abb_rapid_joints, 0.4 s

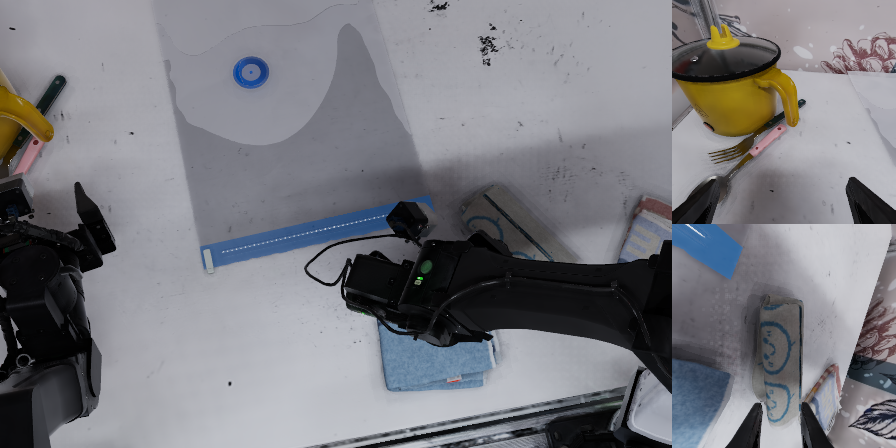R joints 57 96 56 -62 44 27, 225 -175 77, 49 -51 -71, 36 -62 70, 26. L joints 1 86 17 52 -7 -4, 374 328 102, 94 14 -31, 15 -99 2, 91. Camera -50 60 1046, 34 -6 -94, -18 -98 0
T_ROB_R: MoveAbsJ [56.8,96.4,56.0,-62.0,43.5,27.4], vmax, fine, tool0;
T_ROB_R: g_MoveTo 25.6;
T_ROB_L: MoveAbsJ [0.8,86.5,17.1,51.9,-7.5,-3.8], vmax, fine, tool0;
T_ROB_L: g_MoveTo 90.8;

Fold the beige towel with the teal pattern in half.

T_ROB_R: MoveAbsJ [54.4,88.6,59.9,-68.3,35.9,22.6], vmax, fine, tool0;
T_ROB_R: g_MoveTo 25.9;
